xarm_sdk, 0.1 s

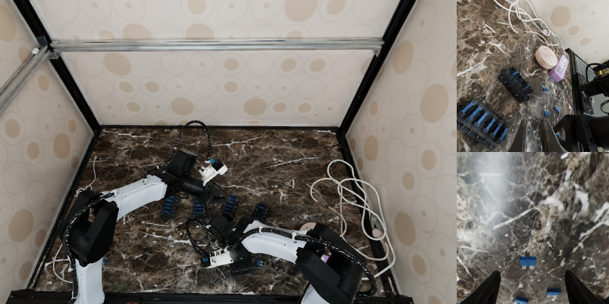R 158 -102 28, 2 3 -100, 98 20 3, 70. L 327 -69 139, -14 -89 -44, -81 -16 56, 15. Camera -100 -74 929, 62 -1 -79, -2 -100 -1
right.set_servo_cartesian([157.8, -101.6, 27.5, 178.4, -1.7, 101.3])
right.set_gripper_position(628)
left.set_servo_cartesian([327.4, -68.6, 139.0, 128.2, -44.2, -37.7])
left.set_gripper_position(132)

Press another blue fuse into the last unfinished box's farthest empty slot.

right.set_gripper_position(581)
left.set_servo_cartesian([327.4, -68.6, 135.2, 128.5, -43.9, -37.8])
left.set_gripper_position(142)
